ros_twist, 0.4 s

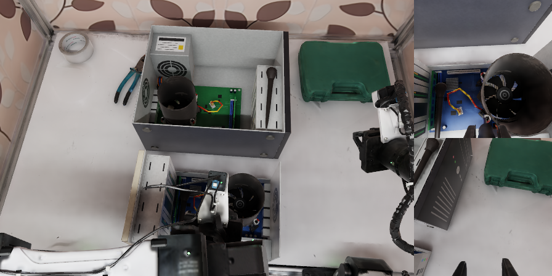R 267 -297 258, 68 12 -72, 17 -99 -1, 29. L 134 -6 205, 65 -15 -74, -16 -98 6, 17. Camera -3 1 857, 41 2 -91, 0 -100 -2

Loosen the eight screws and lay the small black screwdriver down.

right_twist: {linear: {x: 0.000, y: 0.000, z: 0.000}, angular: {x: 0.00, y: 0.00, z: 0.00}}
right_gripper: {position: 0.029}
left_twist: {linear: {x: -0.001, y: 0.001, z: -0.008}, angular: {x: 0.00, y: 0.00, z: 0.00}}
left_gripper: {position: 0.000}
